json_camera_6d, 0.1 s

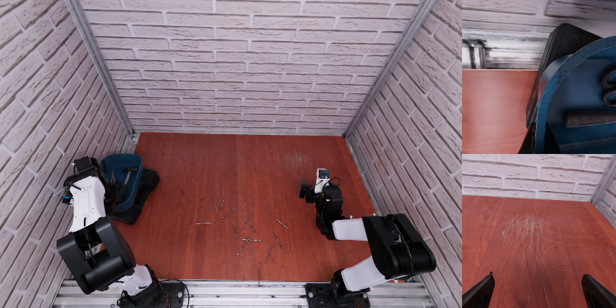R 349 120 937, 8 -51 86, 100 1 -9, 89. L -437 193 805, -25 52 82, -3 -85 53, 4. Camera 887, 3 -63 -78
{"right": {"position": [0.349, 0.120, 0.937], "rotation": [-0.036, -0.862, -0.506, 0.996, 0.010, -0.089], "gripper": 0.089}, "left": {"position": [-0.437, 0.193, 0.805], "rotation": [-0.968, -0.112, -0.224, -0.025, -0.846, 0.533], "gripper": 0.004}}

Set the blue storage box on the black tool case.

{"right": {"position": [0.348, 0.120, 0.937], "rotation": [-0.036, -0.861, -0.507, 0.996, 0.010, -0.088], "gripper": 0.089}, "left": {"position": [-0.442, 0.202, 0.825], "rotation": [-0.974, -0.105, -0.201, -0.016, -0.853, 0.521], "gripper": 0.000}}
